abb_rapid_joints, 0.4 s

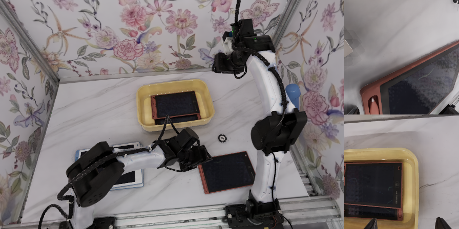R joints 5 120 133 -71 -11 7, 498 -239 261, 51 21 -83, 5 -97 -22, 49. L joints -59 116 70 -6 20 -71, 207 -143 37, 2 -66 -75, 9 -74 66, 76. Camera -84 -14 847, 55 -3 -84, -8 -100 -2
T_ROB_R: MoveAbsJ [4.6,119.8,132.9,-70.9,-10.7,6.9], vmax, fine, tool0;
T_ROB_R: g_MoveTo 49.2;
T_ROB_L: MoveAbsJ [-58.6,116.1,69.7,-5.7,19.5,-71.5], vmax, fine, tool0;
T_ROB_L: g_MoveTo 75.8;

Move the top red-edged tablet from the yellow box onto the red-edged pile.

T_ROB_R: MoveAbsJ [6.0,121.0,132.1,-69.7,-8.9,8.1], vmax, fine, tool0;
T_ROB_R: g_MoveTo 50.2;
T_ROB_L: MoveAbsJ [-56.0,110.3,79.9,-32.9,13.7,-64.8], vmax, fine, tool0;
T_ROB_L: g_MoveTo 77.0;
